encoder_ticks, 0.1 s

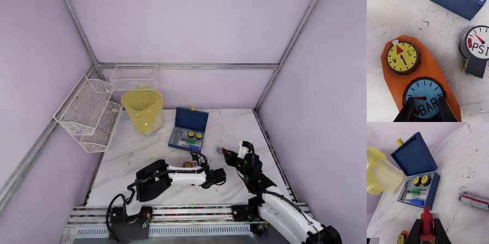R joints 18 42 14 7 -7 41, 274 -190 152, 84 40 -35, 9 -76 -64, 14. L joints -73 115 79 -53 -33 -87, 193 -27 47, 52 13 -84, 24 -97 -1, 25. Camera -128 64 901, 64 -2 -77, -2 -100 2
2247,2520,2202,2126,1965,2515,14,1215,3361,2949,1448,1672,1060,25

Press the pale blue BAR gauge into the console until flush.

2247,2520,2202,2126,1965,2515,0,1218,3366,2952,1439,1683,1059,24
